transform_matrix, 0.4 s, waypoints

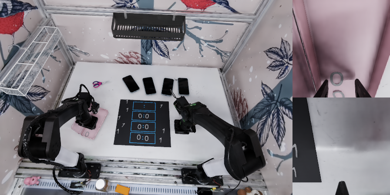R 207 -208 66, -1 0 -100, 1 -100 0, 0. L 231 304 23, 1 1 -100, -27 -96 -1, 38. Camera -113 -13 872, 55 1 -83, 5 -100 2
right matrix: 1.000 0.014 -0.010 0.207 0.014 -1.000 -0.004 -0.208 -0.010 0.003 -1.000 0.066; gripper: 0.000
left matrix: 0.964 -0.267 0.010 0.231 -0.267 -0.964 0.006 0.304 0.008 -0.008 -1.000 0.023; gripper: 0.038

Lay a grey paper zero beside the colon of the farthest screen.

right matrix: 1.000 0.016 -0.010 0.207 0.016 -1.000 -0.004 -0.208 -0.010 0.004 -1.000 0.066
left matrix: 0.964 -0.268 -0.003 0.230 -0.267 -0.964 0.005 0.304 -0.005 -0.004 -1.000 0.011; gripper: 0.039
